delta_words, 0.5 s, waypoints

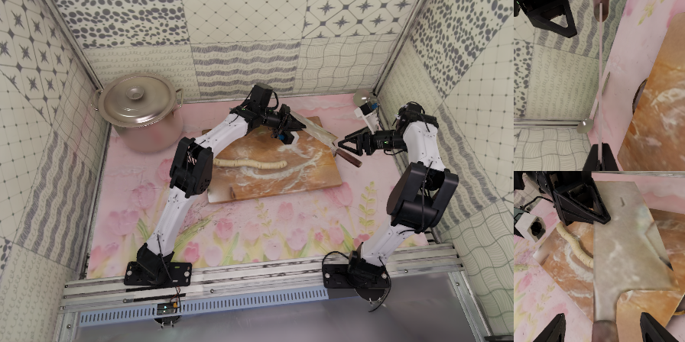R 298 740 552, -79 52 33, 57 43 70, 60. L 171 776 637, 95 32 -2, -31 89 -33, 3. Camera 944, 2 86 51, 100 -2 0

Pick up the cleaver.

R left 38 down 3 near 19 tipaway 19 cw 3 tipright 26 close 1 L left 1 down 2 near 1 tipaway 0 close 3
